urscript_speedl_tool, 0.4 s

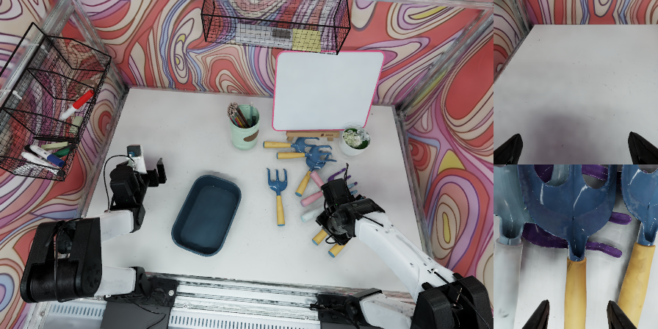R 276 810 163, 10 99 8, 66 -1 -75, 49. L -317 774 371, -6 44 90, 100 5 5, 92. Camera 857, 2 90 43, 100 -2 0

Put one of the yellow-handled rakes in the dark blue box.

speedl(in_tool([-0.010, 0.018, 0.042, -0.07, -0.04, -0.01]), a=5) # right
rq_move(123) # right
speedl(in_tool([-0.002, -0.079, 0.007, 0.08, 0.00, -0.05]), a=5) # left
rq_move(0) # left
